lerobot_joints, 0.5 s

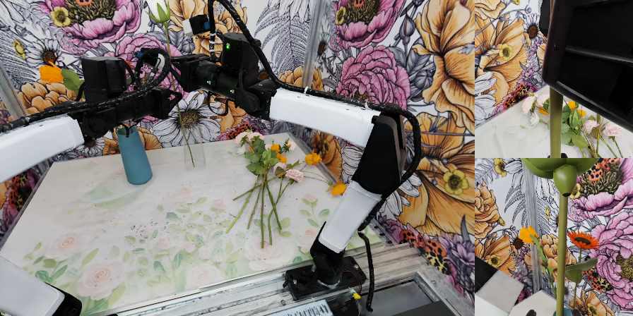R joints 41 82 83 7 -5 3, 344 5 484, 70 70 15, 71 -70 -5, 23. L joints -35 81 78 -7 15 -2, 349 7 399, 64 -75 -15, -75 -65 7, 3. Camera -284 7 633, 80 -20 -57, -25 -97 0
{"right_j1.pos": 40.7, "right_j2.pos": 82.0, "right_j3.pos": 82.7, "right_j4.pos": 7.1, "right_j5.pos": -4.6, "right_j6.pos": 3.2, "right_grip.pos": 24, "left_j1.pos": -34.5, "left_j2.pos": 80.6, "left_j3.pos": 78.2, "left_j4.pos": -6.6, "left_j5.pos": 14.9, "left_j6.pos": -2.1, "left_grip.pos": 3}

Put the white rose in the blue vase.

{"right_j1.pos": 40.4, "right_j2.pos": 74.7, "right_j3.pos": 77.7, "right_j4.pos": 3.9, "right_j5.pos": -4.5, "right_j6.pos": 3.4, "right_grip.pos": 26, "left_j1.pos": -33.7, "left_j2.pos": 80.5, "left_j3.pos": 79.3, "left_j4.pos": -8.3, "left_j5.pos": 15.6, "left_j6.pos": -2.6, "left_grip.pos": 0}
